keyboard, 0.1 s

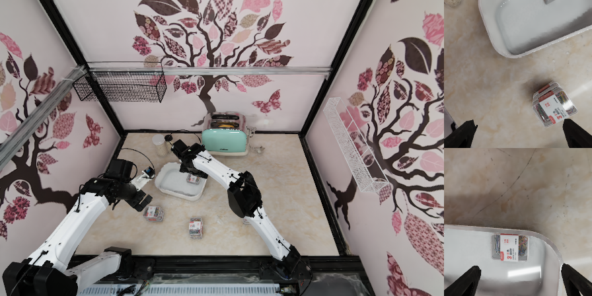R -125 788 512, -1 94 35, 97 10 -23, 87. L -339 728 362, 4 92 38, 78 21 -59, 92. Camera 890, 0 77 64, 100 0 0

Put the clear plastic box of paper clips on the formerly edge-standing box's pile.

R> x1
